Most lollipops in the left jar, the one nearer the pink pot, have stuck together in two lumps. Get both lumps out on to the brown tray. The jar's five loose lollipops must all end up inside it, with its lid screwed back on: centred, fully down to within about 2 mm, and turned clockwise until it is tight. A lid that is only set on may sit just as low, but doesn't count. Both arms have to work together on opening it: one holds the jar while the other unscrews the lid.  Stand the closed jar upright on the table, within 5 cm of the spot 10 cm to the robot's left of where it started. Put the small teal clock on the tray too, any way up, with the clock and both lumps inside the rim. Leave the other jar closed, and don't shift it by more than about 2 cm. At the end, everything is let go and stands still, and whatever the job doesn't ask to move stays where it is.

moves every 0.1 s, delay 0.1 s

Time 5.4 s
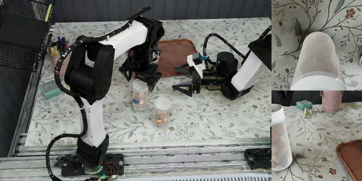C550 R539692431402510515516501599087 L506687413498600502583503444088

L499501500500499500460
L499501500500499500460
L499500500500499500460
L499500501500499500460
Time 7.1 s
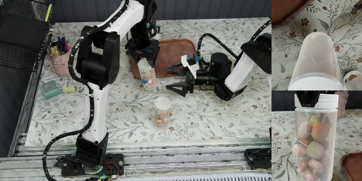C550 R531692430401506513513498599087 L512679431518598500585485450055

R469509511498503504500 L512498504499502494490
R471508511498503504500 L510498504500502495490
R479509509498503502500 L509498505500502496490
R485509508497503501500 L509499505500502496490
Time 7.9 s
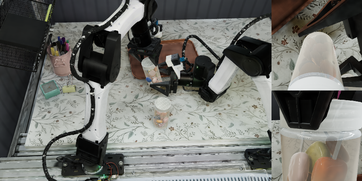C550 R518693433401500515515499599087 L515678432523597499584479449055

R499510503
R499511503
R499509502
R499505501
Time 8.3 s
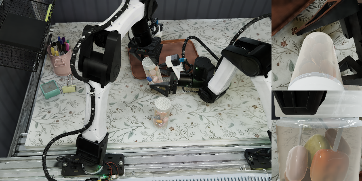C550 R518695433401501516516501599087 L515678433524597499583479449055

hold
hold
hold
hold
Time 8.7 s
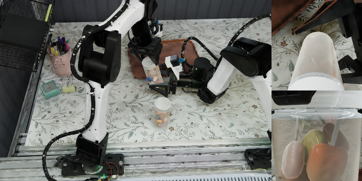C550 R518695434401501516516501599087 L515678433524597499583479449055

hold
R500501500500499499460
R500501500500499499460
R500501500500499499460
R501501500500500499460
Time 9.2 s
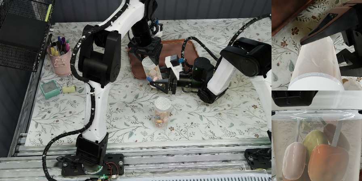C550 R518695434401501516516501599054 L515678433524597499583479449055

R501501500500500499460
R501501500500500499460
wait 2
L499500499494480501490
L499499499489460501490
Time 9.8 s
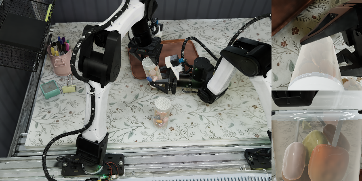C550 R518695434401501516516501599054 L515678433524597499584479450055

L499499499485442502490
L500498499482433502490
L500497500481428502490
L500497500481426502490
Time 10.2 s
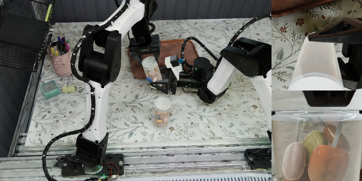C550 R518695433401501515515501599054 L515678433522598498598478498055

L501496500481425502490
L501496500482425502490
L501495501482425502490
L501495501482425502490
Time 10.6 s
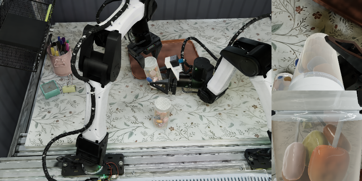C550 R518696433401502515515501599054 L513678434520598495575488565055

R500496500 L500490501487445500490
R499492500502500503490 L499488500492465500490
R499490501503500504490 L497490499495482501490
R499490501503500504490 L496491496496490501490
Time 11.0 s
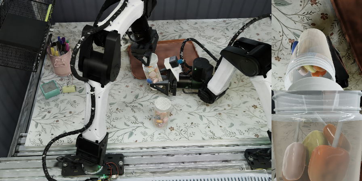C550 R518698433401505515516503599054 L514675435523597496535496594055

R499491500503500503490 L495494495496494502490
R499493500503500502490 L494495495496496502490
R499496500 L493495495496497502490
R499497500 L493499496496498502490
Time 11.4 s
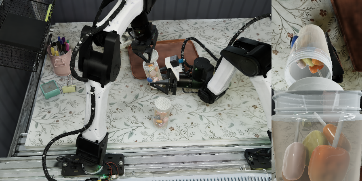C550 R518696433401502516516502599054 L514671435523597497530496595055

L493500496496498502490
L493500497496498502490
L493501497497498502490
L494502497497498502490
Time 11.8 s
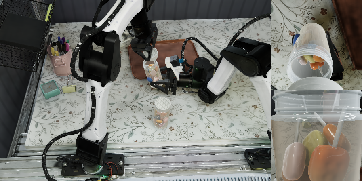C550 R518696434401502516516501599054 L513669435523597497530496595055

L494504496497499502490
L494504497497499502490
L494504497497499502490
L494504498497498502490
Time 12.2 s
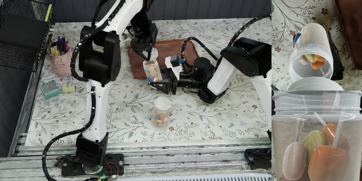C550 R518696434401502516516501599054 L513669434523597496530497596055

L495504499498498502490
L497503499
L498502499
L498502499
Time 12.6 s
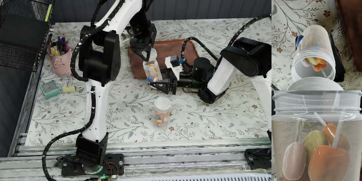C550 R518696434401502516516501599054 L512670434522597495529498596055

L498502499
L499502500
L499502499
L499502499
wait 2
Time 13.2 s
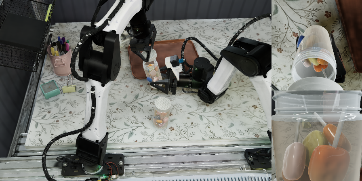C550 R518696434401502516516501599054 L512670434522597494528499596055

hold
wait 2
L489503493
L477507486
L461509476501501499490
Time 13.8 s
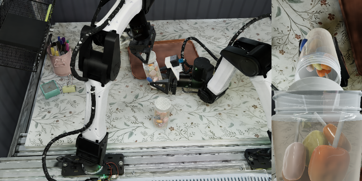C550 R518696434401502516516501599054 L510673432521597491527503596055

L453504474506503498490
R504499514505504497490 L455510475509509499490
R508498527509509493490 L461518479510516501490
R514498547515515488490 L470531487511525505490
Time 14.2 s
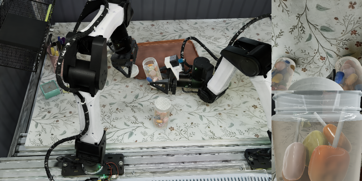C550 R518695434401503516516499599054 L494679421519597488527506596055

R520500562519521484490 L474540493512531508490
R525505573522525480490 L476545496513535510490
R527511573522526478490 L476545499514536511490
R527515571521526476490 L478541504515533510490
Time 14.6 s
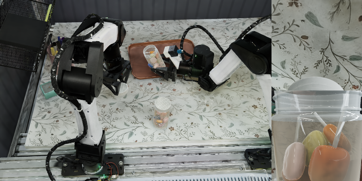C550 R522690454408509539535472589054 L485697412507599486554508584055

R528514571521526476490 L481538508515530509490
R528514570521525475490 L487531513514523506490
R528517569521525474490 L493526516512516503490
R525528555517520470490 L497517518511510501490
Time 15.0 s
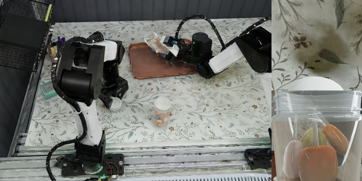C550 R527685471421511560546446571054 L480709409498600491571508570055

R522541542513516465490 L499514516509506501490
R518548525509511460490 L500510513506504501490
R514547516507507457490 L500507510504503501490
R511546510505504456490 L500503508503502500490
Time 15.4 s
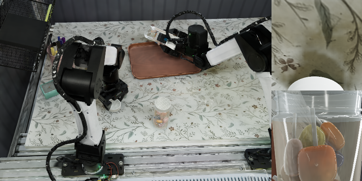C550 R531686483436519574536422551054 L480713412497600497574504567055

R508543505504502457490 L500500506503502500490
R506538500503501463490 L500499504502502500527
R507535498502501468490 L500499504502502500527
R509531497501501475490 L500499504502502500523
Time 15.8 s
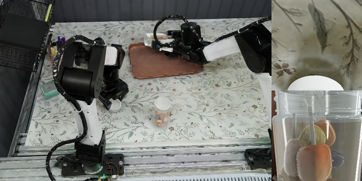C550 R531691484448535578506410544054 L480714412497600498574504567068

R511525498501501479490 L500499504
R511519497500501484490 L500487504
R510514496500501487490 L500476503
R510509495500500489490 L501465505503502501500
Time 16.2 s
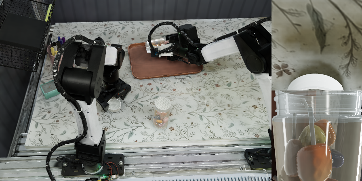C550 R533696483456543579488410542054 L480713412497600497575504566080

R510505493501500491490 L503456509505504500500
R511502492501500492490 L510456516508510501460
R512501491501500492490 L516459520510517502460
R511500492501500492490 L525466527515525504460
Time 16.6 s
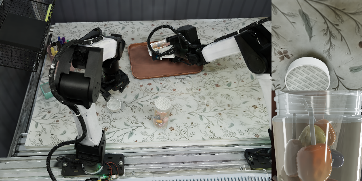C550 R535696482460546580480411541054 L481703416497600503578500563051

R511502491500500492490 L530471534519530505478
R511503491500500492490 L533473541522533505488
R511504491500500492490 L534473549525534504500
R509505492500501493490 L536472554527535503500
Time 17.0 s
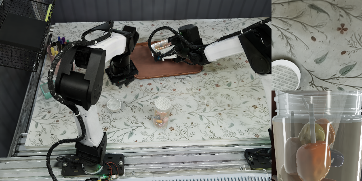C550 R537695480463546580474412539054 L490696424496598517593497538020

R508506493499501494490 L538474555527536504500
R517505488499501495490 L540474556527536504500
R528505482499500495490 L542474557528537504500
R537504478499500496490 L541472555528536503500
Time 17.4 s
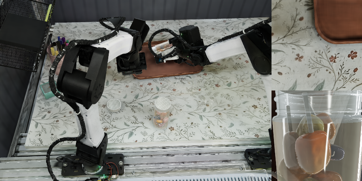C550 R541695476466549580468414539054 L501692438504592540600496499020

R539500480 L541471554527534502500
R531499491501501503490 L536472545523528501500
R520501497501501505490 L532474537520523499500
R508504501500500507490 L525478525514516498500
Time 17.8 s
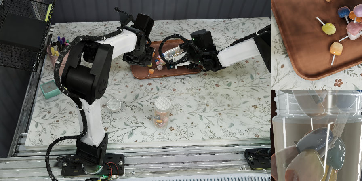C550 R550694471468550581466414539054 L508689448511585552597503474020

R505509499498499507490 L520481518511511497500
R505511499497499506490 L517483515508507496500
R506511499497500504490 L516484513507505496500
R505511498497500503490 L515485512506504496500
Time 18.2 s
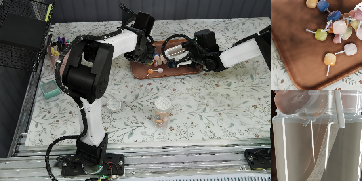C550 R551693472465547581470412537054 L510687450514582555594506466020

R504512497497501502490 L515485511506503495500
R505513497496501502490 L513487509505503496500
R505513497496501502490 L508492506504502497500
R505512497496500501490 L504496503
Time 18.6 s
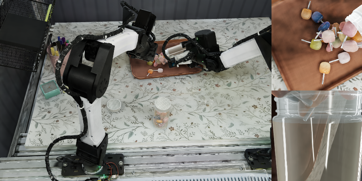C550 R551693472465546581471412537054 L513684453518579558593505464020

R504510498 L501498501
R502507499
R500506500
R500505500
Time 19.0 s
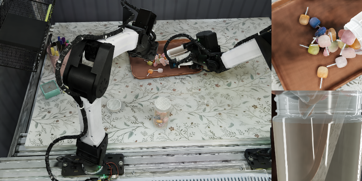C550 R552695471464547581472412539054 L514683453520578559593504464020

R500505500
R500505500
R500505500
R500504500
R500504500
R500502500
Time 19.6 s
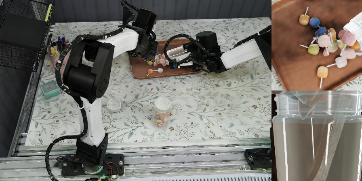C550 R552695471464548580472412540054 L514683453520578559593504464020

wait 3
R504498501501500497490
R507497502501500495490
R513495503502500492490
R518493504503501490490
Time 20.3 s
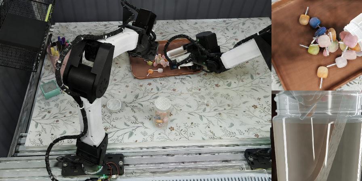C550 R553696471465549580470413540054 L514683453520578559593504464020

R522489505503501490490
R523486505504500491490
R523484504504500492490
R522482503504500493490
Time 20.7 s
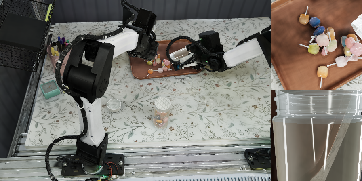C550 R558697473469551580464416540054 L514684453520578559593504464020

R516484501503500495490
R512486499502499496490
R508489498502499497490
R506489497502499498490
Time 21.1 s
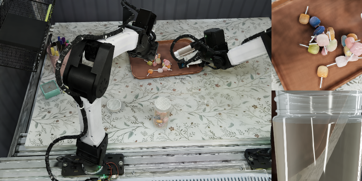C550 R562696474472551581461417539054 L514684453520578559593504464020

R503488497
R502488497
R502487497
R502487497
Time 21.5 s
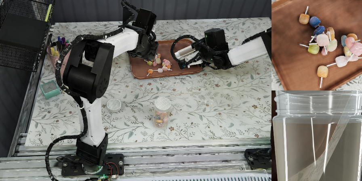C550 R563696474472551581460417539054 L514684453520578559593504464020

R502488498
R501493499
hold
R501504499
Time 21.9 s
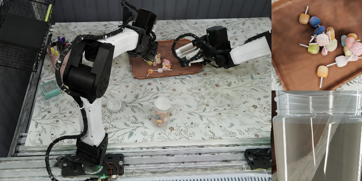C550 R563692474471549582460416536054 L514684453520578559593504464020

R501504499
R500502500
hold
hold
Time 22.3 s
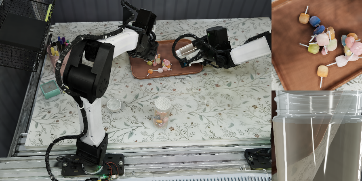C550 R564693474472550582459416537054 L514684453520578559593504464020

R501497494499504505490
R502494487498507511490
R504487478498513520490
R504478474499517526490
R500476472501519532490 L501505500495504503515
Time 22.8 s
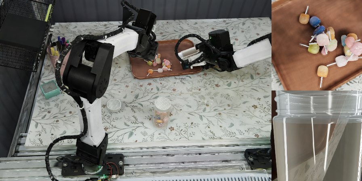C550 R566694468473551581469415543054 L514684453520578559593504464020

R497479472502519535490 L502509500491509505515
R496490471503519536490 L504514502485516509508
R495498471504519537490 L508521503480521512500
R493498472505519537490 L505530500476524514500
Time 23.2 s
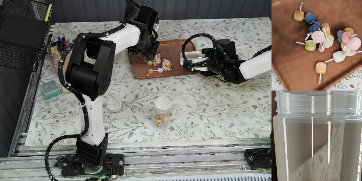C550 R568694455473545585505412548054 L516684454520584550588507453034

R493495475507519538490 L501535494473525516500
R494489485508516533490 L498539490475523514500
R497488491507514527490 L497541489477520512500
R499489499506510519490 L495538488483514508500
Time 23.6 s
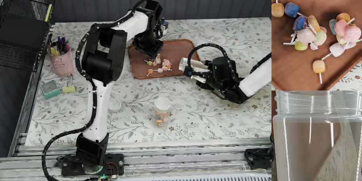C550 R567696446473537589531416544054 L518692455517594531576507436034

R498491502505507513490 L496533491488509505500
R498494503503505508490 L497521494492505502500
R498498501502503505490 L498515497494502501500
R497499500502502503490 L498515497494501500500
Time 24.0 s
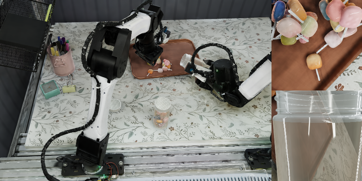C550 R567694446475531592543419539054 L517697453514597521570506429034

R497499500501502503490 L498514498495501500500
R498500500 L498514498495501500500
L498514498495500500500
L498512499495500500500
